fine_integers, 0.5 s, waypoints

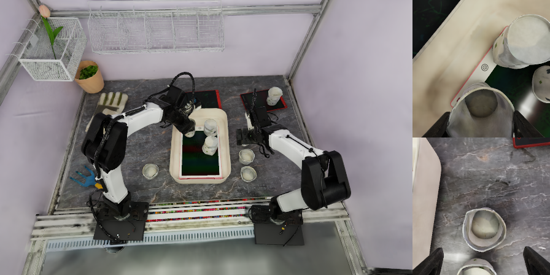R 320 -202 85, 47 11 -88, 17 -98 -3, 91. L 370 68 92, 30 -38 -88, -77 -64 1, 61. Camera -171 -7 916, 50 -1 -87, 2 -100 2
32016,-20215,8464,-29615,-2437,-7573,9128,36987,6824,9245,25762,-12128,6555,6131

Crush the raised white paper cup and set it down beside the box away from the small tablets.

32194,-19506,16627,-26458,-431,-6826,8136,36703,6692,22269,24293,-8347,6158,5772
